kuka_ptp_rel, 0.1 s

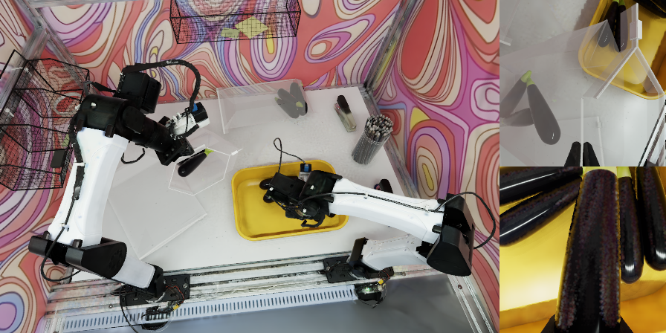R joints 57 74 57 -69 18 67, 160 -149 121, 29 -10 -95, -20 -98 5, 39. L joints -20 90 113 -91 21 42, 274 143 309, 20 -44 -87, -91 -42 1, 1. Camera -114 14 865, 50 -3 -86, -10 -99 -3

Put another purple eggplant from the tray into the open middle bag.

R: PTP_REL {A1 1.42, A2 0.14, A3 3.48, A4 -1.06, A5 -1.21, A6 1.50}
R: GRIP(21.5)
L: GRIP(0.0)
